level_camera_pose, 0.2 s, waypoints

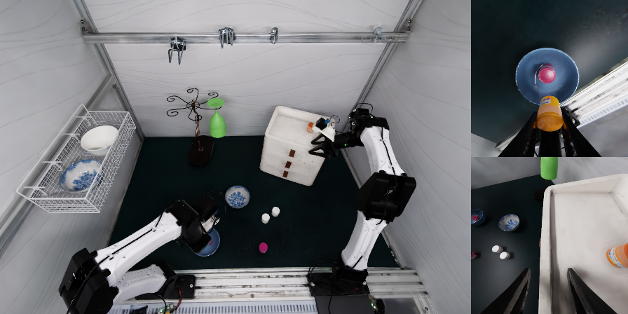R 320 626 582, -71 64 30, 39 0 92, 52. L -134 780 250, 2 100 2, 76 0 -65, 32. Camera 879, 0 76 64, 100 0 0
R580657395429564530539500592052 L466695312502600502576500435032

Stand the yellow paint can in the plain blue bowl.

R580656395429564530539500592052 L466695312501600501576500435000
